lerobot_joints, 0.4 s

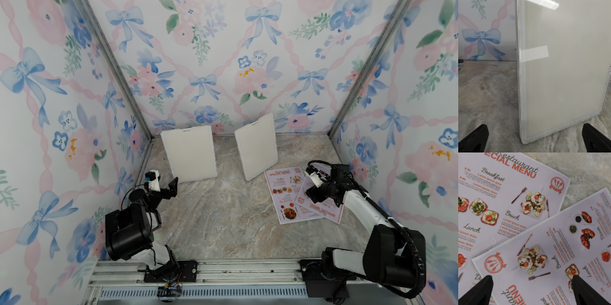R joints -8 74 43 -28 -11 -39, 312 -322 90, 52 10 -85, 49 -85 20, 77. L joints 28 90 17 61 41 1, 358 364 123, 96 -25 -16, -23 -96 14, 92. Camera -116 64 885, 64 1 -77, -1 -100 -2
{"right_j1.pos": -8.4, "right_j2.pos": 74.1, "right_j3.pos": 42.5, "right_j4.pos": -27.7, "right_j5.pos": -10.6, "right_j6.pos": -38.8, "right_grip.pos": 83, "left_j1.pos": 27.5, "left_j2.pos": 90.3, "left_j3.pos": 16.7, "left_j4.pos": 61.5, "left_j5.pos": 41.1, "left_j6.pos": 0.9, "left_grip.pos": 100}

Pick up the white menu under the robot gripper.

{"right_j1.pos": -8.5, "right_j2.pos": 79.5, "right_j3.pos": 49.0, "right_j4.pos": -47.4, "right_j5.pos": -6.7, "right_j6.pos": -55.6, "right_grip.pos": 52, "left_j1.pos": 32.8, "left_j2.pos": 99.0, "left_j3.pos": 27.7, "left_j4.pos": 56.1, "left_j5.pos": 60.4, "left_j6.pos": 0.7, "left_grip.pos": 100}
